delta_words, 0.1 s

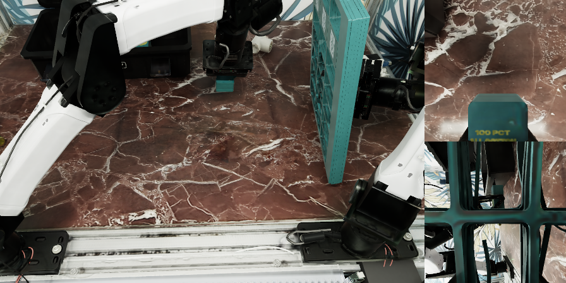R 237 426 487, -91 17 39, 15 98 -9, 50. L 31 468 568, -4 93 37, 100 4 2, 38. Camera 563, 1 78 62, 100 -1 0

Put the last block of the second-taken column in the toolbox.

R right 2 down 14 near 8 tipaway 4 ccw 5 tipright 7 close 43 L right 6 up 9 away 6 tipaway 2 tipright 1 close 12
